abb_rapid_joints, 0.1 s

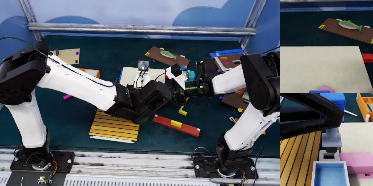R joints 13 86 29 13 -69 -42, 240 -91 106, 4 96 -26, 100 -5 -3, 34. L joints -76 99 56 1 -68 -39, 240 -27 159, 96 -5 -27, -6 -100 -1, 16. Camera -296 -34 686, 67 3 -74, 4 -100 0
T_ROB_R: MoveAbsJ [12.6,86.2,29.4,12.7,-68.6,-41.8], vmax, fine, tool0;
T_ROB_R: g_MoveTo 33.6;
T_ROB_L: MoveAbsJ [-75.8,98.6,56.1,1.0,-67.9,-39.3], vmax, fine, tool0;
T_ROB_L: g_MoveTo 16.0;

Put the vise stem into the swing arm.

T_ROB_R: MoveAbsJ [12.7,86.0,30.1,10.9,-68.0,-43.3], vmax, fine, tool0;
T_ROB_R: g_MoveTo 0.0;
T_ROB_L: MoveAbsJ [-76.2,98.9,56.7,-0.4,-67.7,-40.5], vmax, fine, tool0;
T_ROB_L: g_MoveTo 0.0;
